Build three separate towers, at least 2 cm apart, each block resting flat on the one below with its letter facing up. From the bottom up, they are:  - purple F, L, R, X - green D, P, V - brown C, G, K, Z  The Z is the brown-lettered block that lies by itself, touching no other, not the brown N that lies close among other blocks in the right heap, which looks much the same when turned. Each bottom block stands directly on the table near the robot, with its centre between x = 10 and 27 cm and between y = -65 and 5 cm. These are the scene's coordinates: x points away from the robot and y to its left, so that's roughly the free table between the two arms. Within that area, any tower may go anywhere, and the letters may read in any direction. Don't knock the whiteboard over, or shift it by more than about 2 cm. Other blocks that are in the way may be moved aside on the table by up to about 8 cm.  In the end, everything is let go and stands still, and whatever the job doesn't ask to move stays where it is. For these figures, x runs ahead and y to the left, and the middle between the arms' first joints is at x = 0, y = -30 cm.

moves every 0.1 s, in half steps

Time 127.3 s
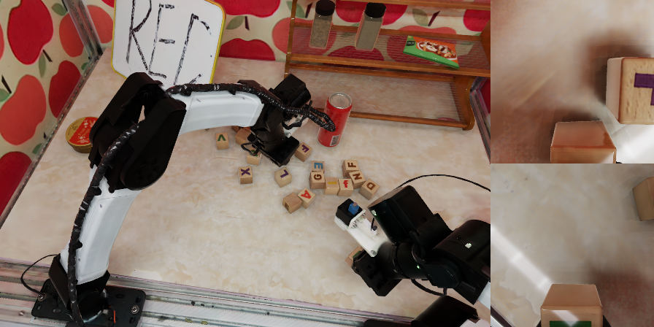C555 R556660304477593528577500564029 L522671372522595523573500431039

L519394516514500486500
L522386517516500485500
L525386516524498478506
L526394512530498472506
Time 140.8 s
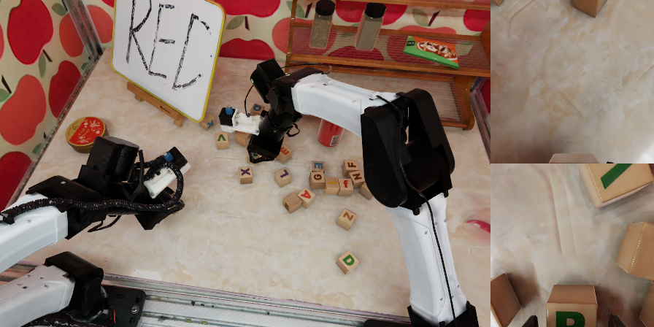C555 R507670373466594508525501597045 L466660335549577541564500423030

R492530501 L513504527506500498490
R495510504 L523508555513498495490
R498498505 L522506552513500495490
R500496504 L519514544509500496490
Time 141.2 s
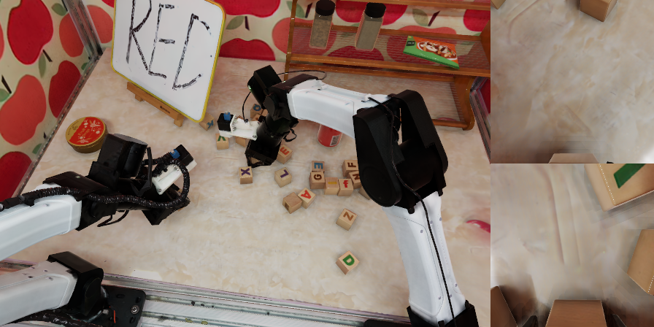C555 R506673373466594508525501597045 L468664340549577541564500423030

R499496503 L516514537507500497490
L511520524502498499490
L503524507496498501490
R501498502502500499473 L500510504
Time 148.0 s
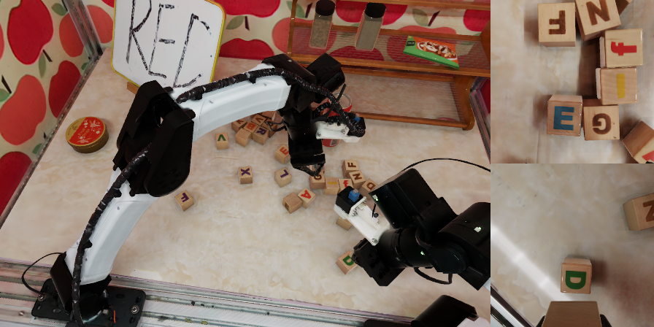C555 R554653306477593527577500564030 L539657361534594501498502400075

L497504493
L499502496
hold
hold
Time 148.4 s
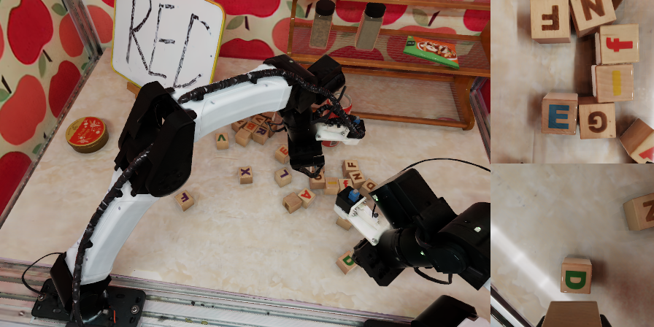C555 R554653306477593527577500564030 L538658360532595500497501400075

hold
hold
hold
R489514517503504503490 L509514501501498497500
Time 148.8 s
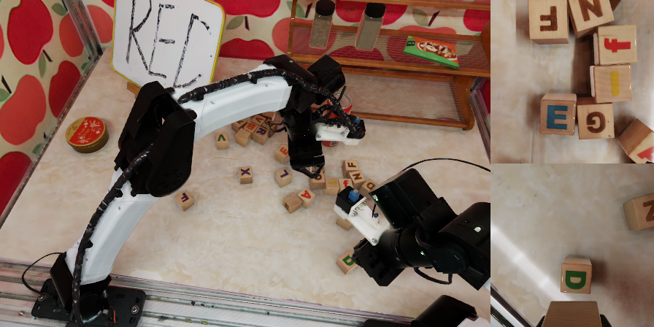C555 R554653306477593528577500564030 L539658360533594499497500400075

R479528534507510506490 L520530503502498495500
R479540534506512504490 L520542501501498497500
R482544531503512503490 L512554493498498501500
R489534517503508503490 L506544493
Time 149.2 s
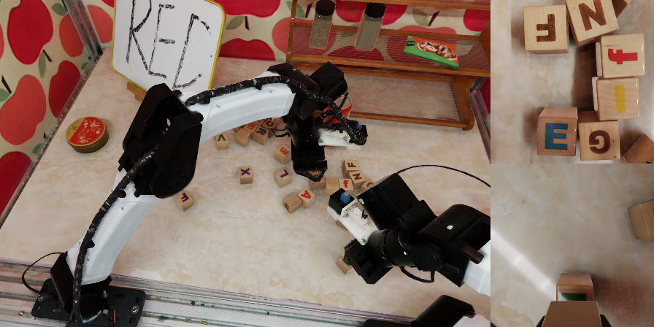C555 R553661308479594527579500561030 L541662360534594499496501400075

R497526508503504501490 L501526497
R498510505 L503512501
R496502506 L501508502
R494496507 L500508500
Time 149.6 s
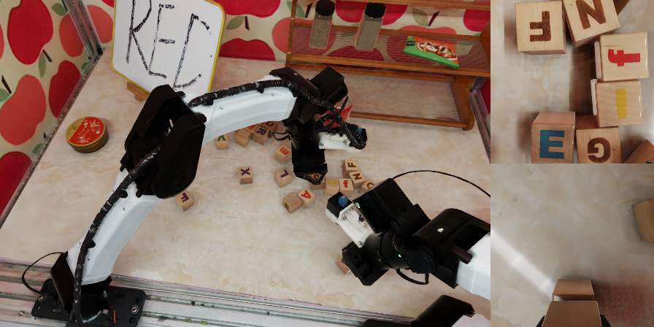C555 R553664309479594527580500560030 L541663360534594499496501400075

R495496504 L497508499
R497498503 L497508499
L497504499
R499502503 L510512503
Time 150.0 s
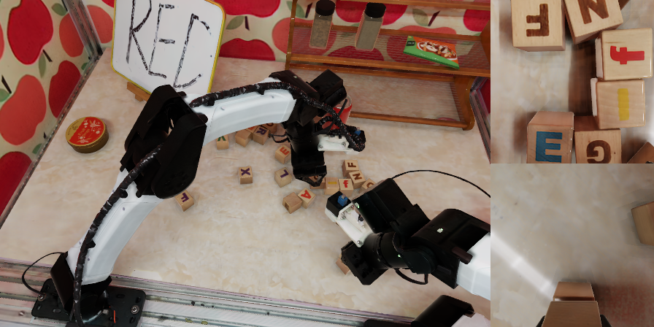C555 R553663309479594528580500560030 L541665359533594499497500400075

R499508503 L519526506503498497500
R500508500500502500517 L519536504502500499500
R500506500500500500517 L515544499
R500486500500500500513 L506534498
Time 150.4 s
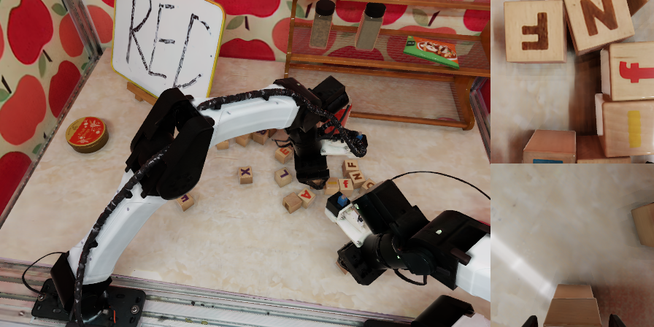C555 R552664309479594528580500560045 L543669359534594499497500400075

R500468500501500502500 L502520499
R505450496500502500500 L501508504
R509432495497504499500 L501504504
R514420492494514496500 L499506503
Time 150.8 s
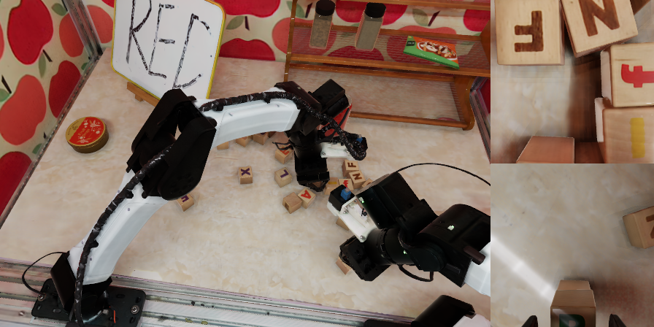C555 R552657310478593530581500559045 L544671359534594500497501400075

R524416489488522492500 L498506501
R523440487488520492500 L498506501
R533448498491518493500 L498504501499500503473
R545450506492518495500 L498502501499500503473
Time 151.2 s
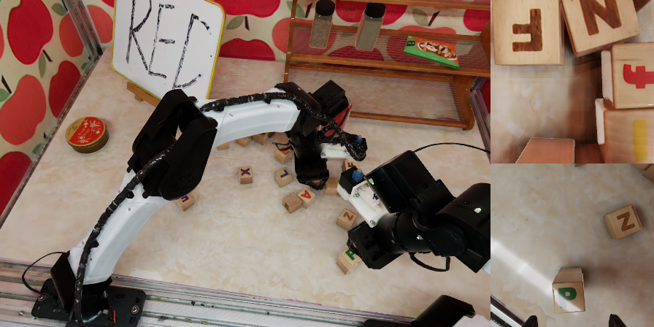C555 R555646311482593531586500551045 L544671359534594499497500400061

R548436518497518497500 L498500501499500503485
R548438531500516500500 L498490505501500502490
R552452536500516500500 L497482510502502499490
R557462543501516502500 L496472512502502499490
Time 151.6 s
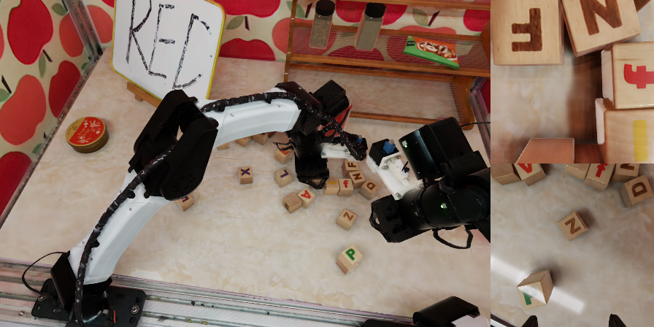C555 R564638318488593535593498536045 L544671359533594499497500400059

R534472528501506502500 L499472509
R533482530501508502500 L494472519
R540492538501512504500 L487478527503504497490
R543494541501516504500 L485484527
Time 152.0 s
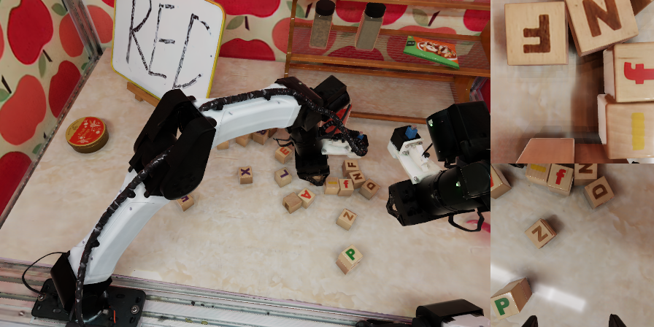C555 R573637323493594535597498525045 L543669361533594499497500400059

R535504542503516503500 L479488534
R526512539504512505500 L477492535
R516518530501508504500 L476502528499500498490
R508524516497506503500 L478512521498500501490
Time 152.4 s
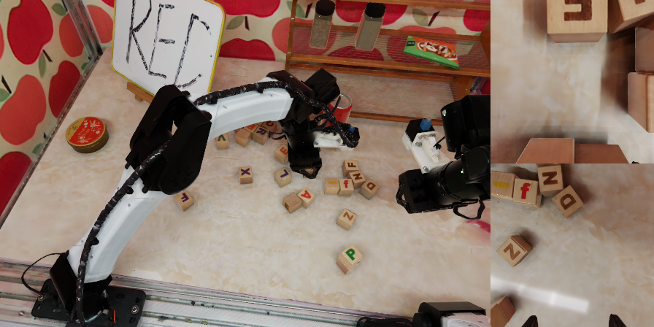C555 R578640328496593535599498517045 L540669365533594501498501400059

R498520505 L485512510
R496510501 L491510504
R496504501 L494504500
R496504501 L496498501
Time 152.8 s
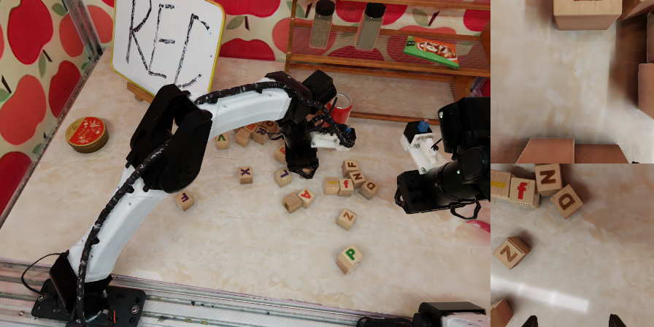C555 R578641328496594535599498517045 L538671366532595500498501400059

R497504499 L496498501
R497504499 L497496503
R497504499 L499496503499502496517
R496504500 L499496503499502498517
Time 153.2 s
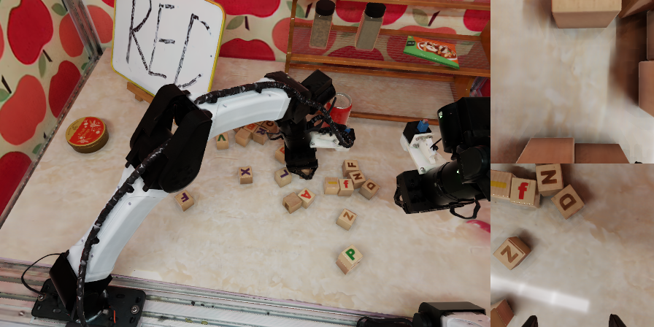C555 R577641328496594534599498517045 L538671366532595499497500400068

R497502499 L498494501499500498513
L502494499
L501494497
L502494499
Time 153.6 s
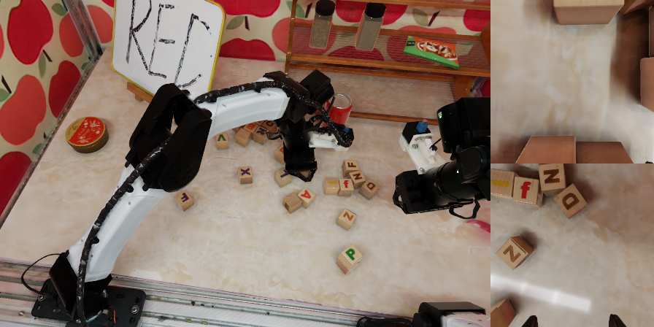C555 R577642328495594534599499517045 L538672366533595499497500400074

L502480499
L503466501
L503436501503498497500
L504408505506496493500
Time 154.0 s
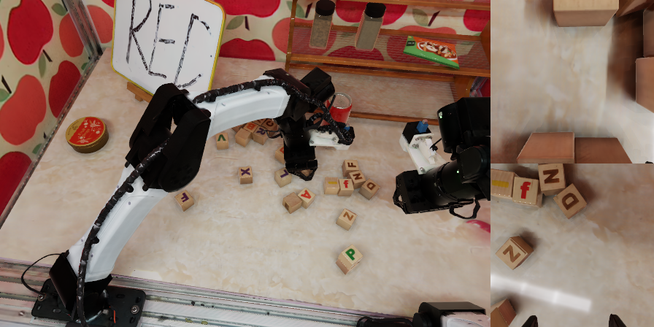C555 R577642328495594534599499517045 L538669366532595498497499400074

L504392505507494491500
L497380503507480491471
L493372503507466489471
L471384492505454492484
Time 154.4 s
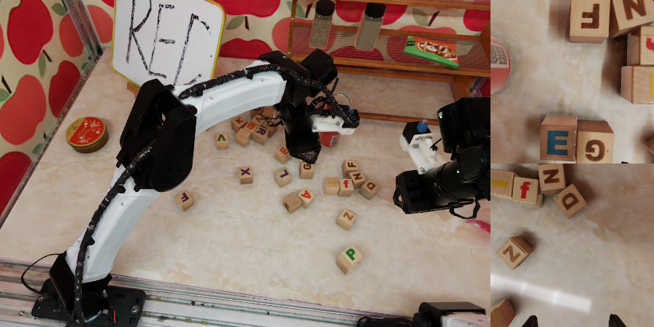C555 R577642328495594534599499517045 L538656366536593503505501400047

L452402480505448492500
L433432465504446494500
L432450466506446493500
L460462485508460493500
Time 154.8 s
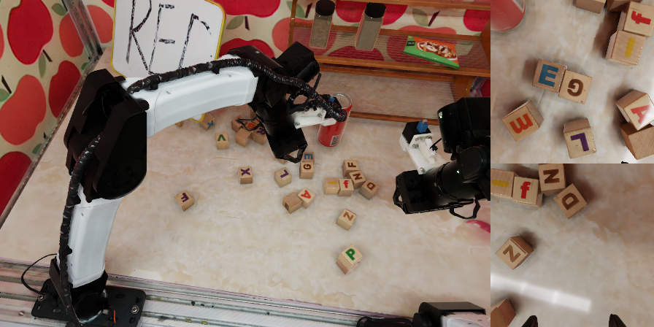C555 R577642328495594534599499517045 L525648359535593509527499404046

L466480489510462492500
L470496488510464492500
L469502486507470497500
L491502499507476497500
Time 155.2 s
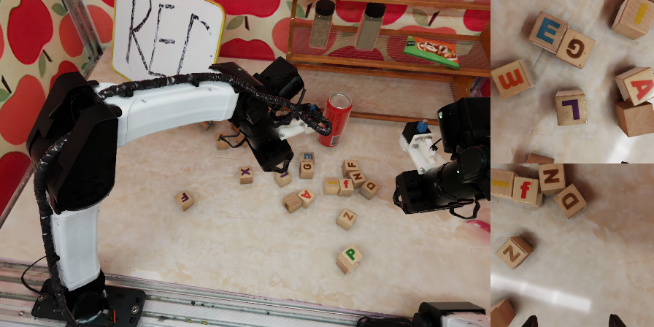C555 R577642328495594534599499517045 L519651355533594513540498409046

L509504514509482496500
L509514512506484500500
L505520507505488502500
L505522507503490503500
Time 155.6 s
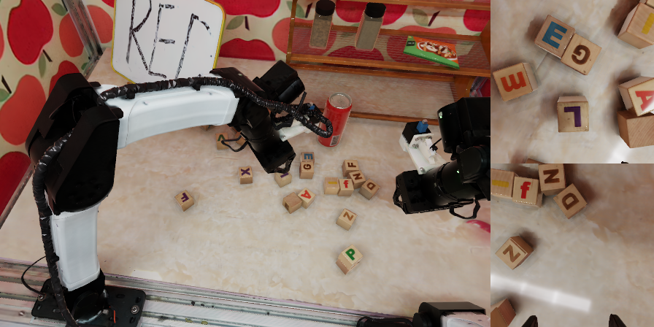C555 R577642328495594534599499517045 L520653355533593515545498411046

L504526505501490504500
L504528505502492506500
L503528503502494506500
L500528500503496507500
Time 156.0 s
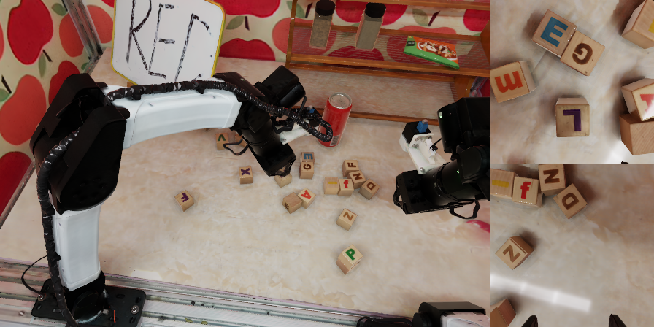C555 R577642328495594534599499517045 L520655355533593515546498411046

L500528500501498508500
L500522500502498506500
L501516502502498506500
L501510504504498505500
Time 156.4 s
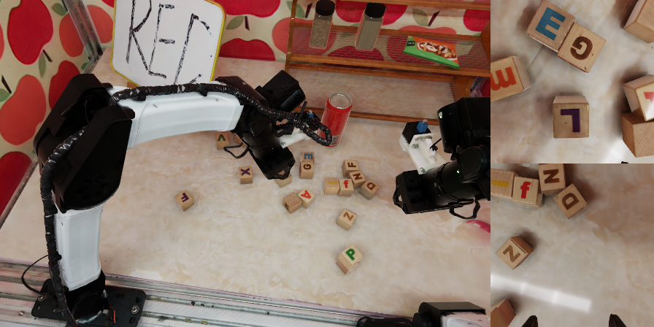C555 R577642328495594534599499517045 L519658355531594514546498411046

L503508503504498505500
L503508503504498505500
L503508503504498505500
L501506504
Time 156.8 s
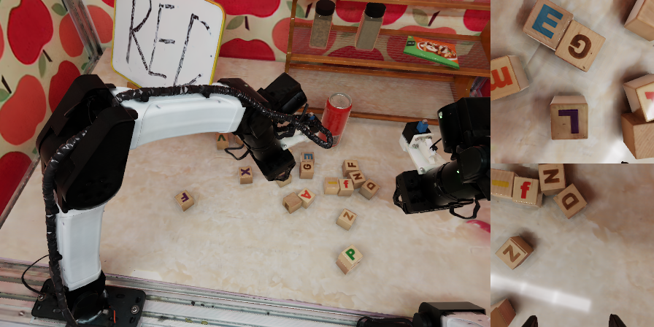C555 R577642328495594534599499517045 L520659354530594514546499411046

L502500506
L503496507
L502496506
L504496505
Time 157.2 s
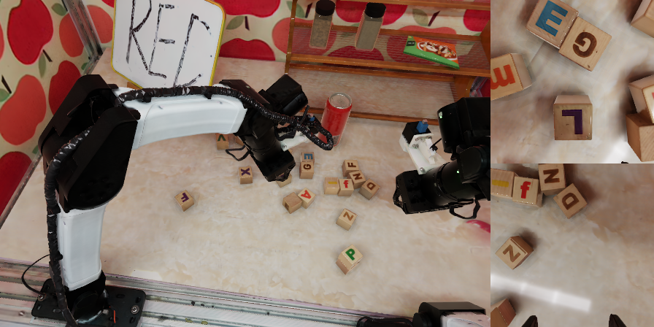C555 R577642328495594534599499517045 L519659355528595515547500412046

L505494502
L505494502
L503496501
hold
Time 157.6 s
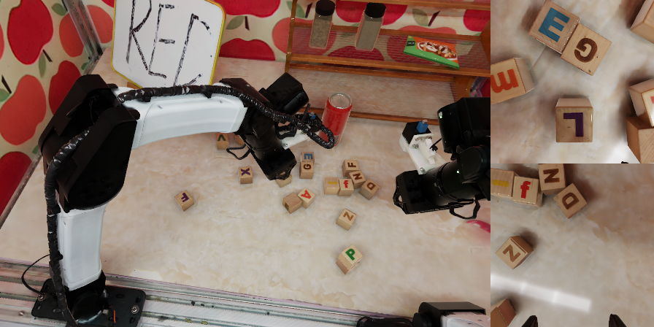C555 R577642328495594534599499517045 L520659355529594516547500412046

hold
hold
L508516505501498497514
L518528513502496495514
L522548513502494495508
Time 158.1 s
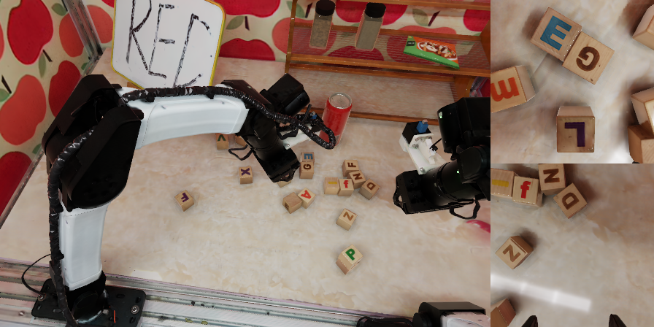C555 R577642328495594534599499517045 L522660357531594517548500412059

L519560510
L513562506498498501500
L508558503
L502546499
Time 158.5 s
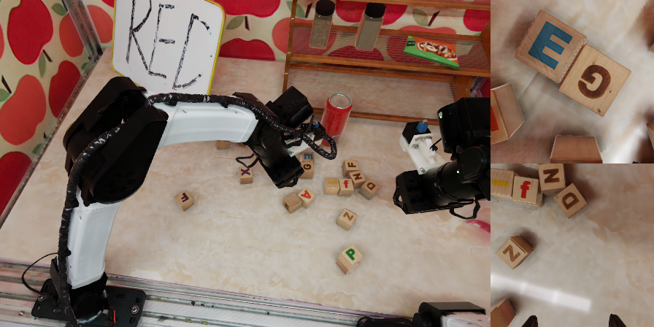C555 R577642328495594534599499517045 L524669358530594517549500413060

L499534496499500503500
L496522495
L493518494
L492516495
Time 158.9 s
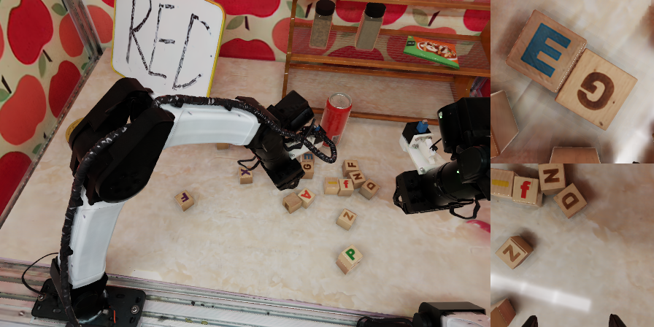C555 R577642328495594534599499517045 L525671358531594517549500413060

L492514495
L492514495
L489514493
L489514493498500505460
L492510495497500503460
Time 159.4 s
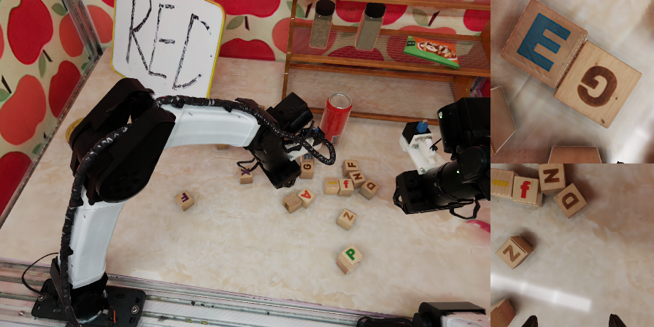C555 R577642328495594534599499517045 L525672358530594517549500413036

L495504498499500503477
L497502497499500503489
L497502497499500503489
L497502497499500503489
L497502497
L497502497
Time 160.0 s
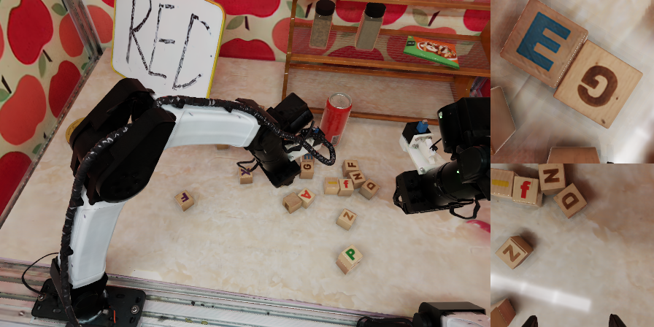C555 R577642328495594534599499517045 L524672358530594517549500413030

R495498508503498501530 L500472500501500497490
R487498518503496501530 L503442503504500494490
R488498519503494501517 L504438505504500494490
R474496538504490500500 L501420502504498494490
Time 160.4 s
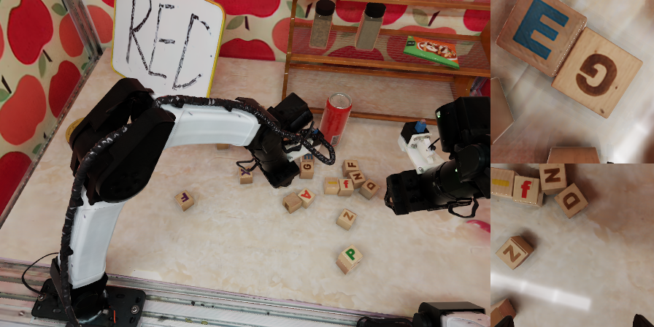C555 R577642329494594533598500518075 L523672357527595515549500413030

R459492554507484502500 L503400503506498493490
R442490571507478502500 L502378506507498491490
R435492578507476502500 L500366504508496488490
R443492571507478502500 L496380501508496488490
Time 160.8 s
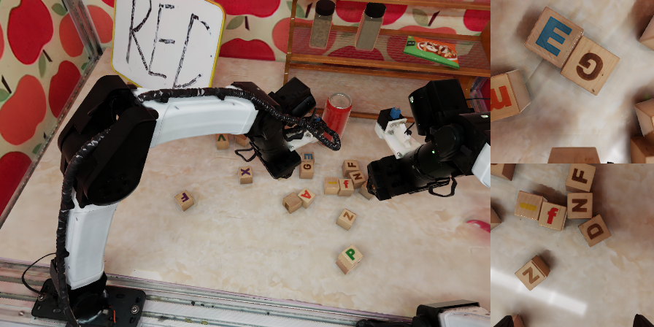C555 R569642337491594532596500529075 L523661357527595516550500413030

R443496569507478502500 L474398493507496489490
R439496570507474502500 L454414485505494492490
R430498574505472502500 L439420480505494492490
R426500575503470503500 L425432477504494494490
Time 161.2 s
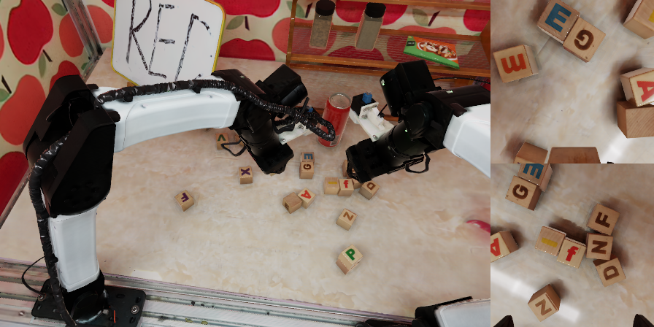C555 R560642347488594531592499540075 L516651353528595517551500414030

R425502573503468503500 L419444477504492494490
R424502571503468503500 L416454476504494494490
R424506570501468504500 L416458476504494494490
R423506568501468504500 L419458477506496493490
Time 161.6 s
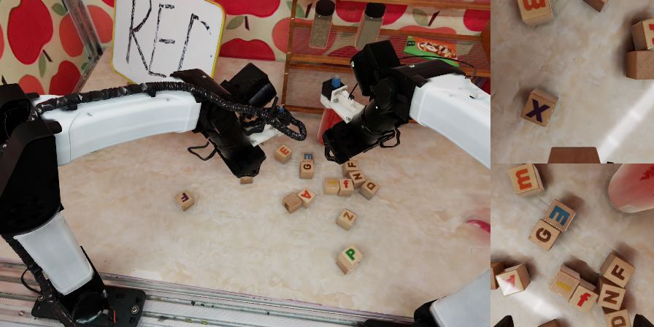C555 R550642358484594529585498553075 L502648348526595517555500416030

R424510565500468504500 L421460479506498493490
R425514561499468503500 L422466474506500493490
R423518557497468503500 L419470473504500494490
R426520552494468502500 L421474472504500494490
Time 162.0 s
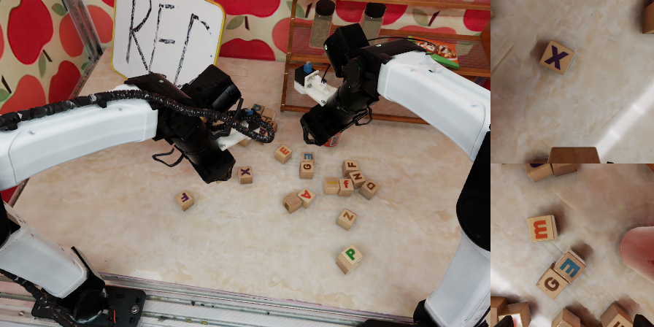C555 R540643370479594528577498564075 L488645344525595519558501418030

R425524550494468502500 L424478473504500494490
R427528549494468502500 L427482472503502492490
R428532547492468501500 L429486471503502492490
R430538546494470502500 L434492478505500492490
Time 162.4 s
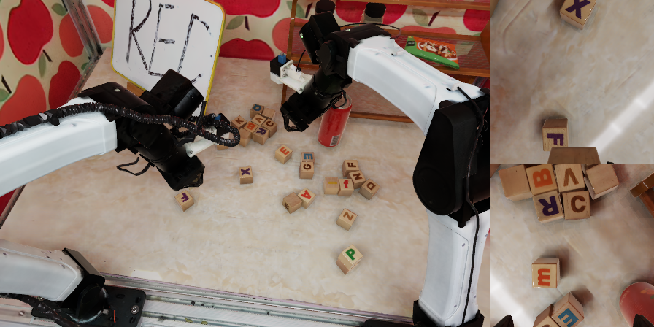C555 R530645381476594526567497574076 L475645340524595520561502421030

R436542539494474502500 L445494485507500491490
R444542528494476502500 L458496490507502491490
R458534514494482502500 L476492494507504491490
R466534506494484502500 L491502499507504491490
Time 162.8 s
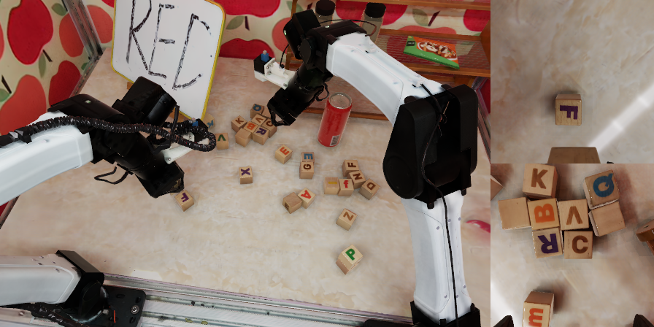C555 R524649388473593524561497579076 L467647338523595521563502422030

R471536502494486502500 L501508502505502492490
R470538505495488504500 L503512507505500492490
R469540503495488504500 L508506514507500489490
R471536502497490503500 L509504518507498489490
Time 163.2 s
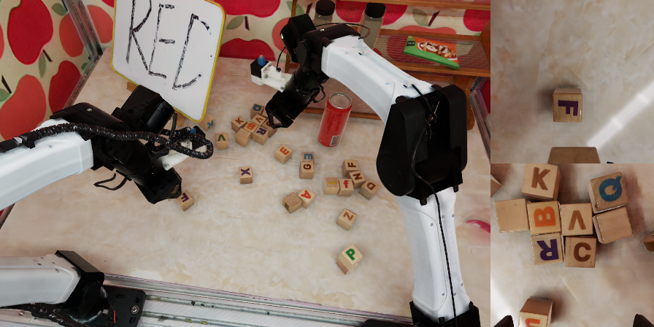C555 R522653389473594522558498582076 L465651337522595520563502423030

R471526502500490504500 L510500515507500489490
R473524502500492504500 L511500511505502492490
R475526501497494503500 L512500508505502492490
R477532500495496504500 L511504507503502492490
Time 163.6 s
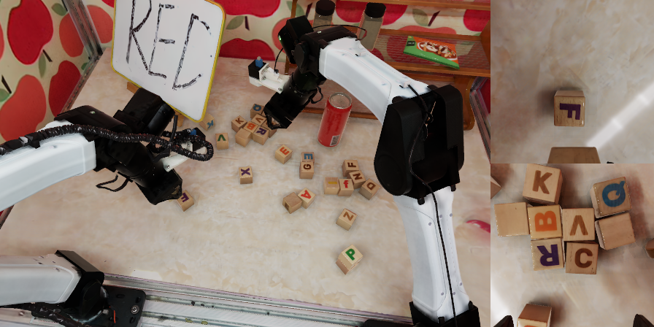C555 R521654390473594522557497582076 L465653337522595520564501423030

R478534500495496504500 L510502505503502492490
R478528498495496504500 L511498507503502492490
R478524498497496503500 L511492507505502492490
R480522497495496504500 L512490508505502492490
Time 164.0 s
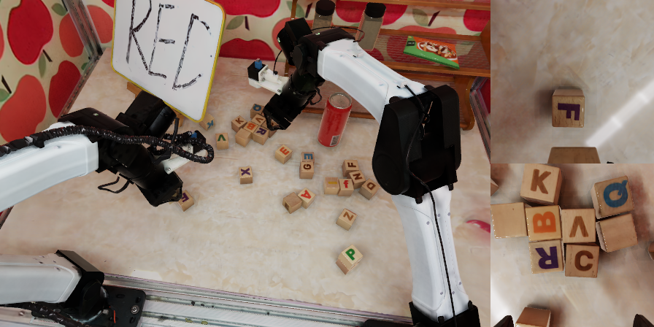C555 R521655390473594521556498582076 L465654337521596519564501423030

R480522497495496504500 L511490507505502492490
R480522497495496504500 L511488507505502492490
R481520494495496504500 L511488507505502492490
R483516496 L511490507505502492490
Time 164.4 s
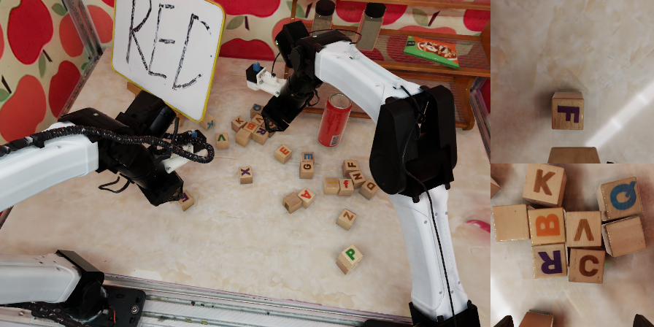C555 R520657389472594519556499583076 L466654337523595520564501423030

R489508498 L508490505503502492490
R494502500 L505492502502500495490
R497498503 L501494502
hold
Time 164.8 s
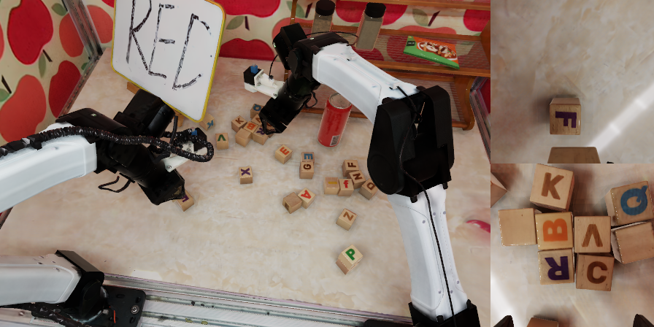C555 R518658389471594519555501584076 L467653338526594521563500423030

hold
hold
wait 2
R496518506502500499500 L511514517504500499490
R488532513504502500500 L522526536509500496490
